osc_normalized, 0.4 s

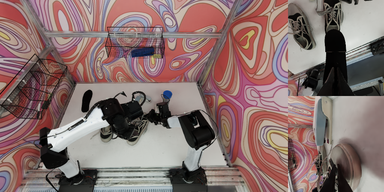R 364 -74 50, 41 72 -56, -20 -53 -82, 3. L 154 32 236, 7 -5 -100, -42 -91 1, 6. Camera -118 -57 873, 63 -1 -78, -1 -100 0

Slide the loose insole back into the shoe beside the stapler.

[-0.002, 0.001, 0.001, 0.000, 0.000, 0.000, 0.94, 0.051, -0.029, -0.044, 0.017, 0.018, 0.006, 1.00]
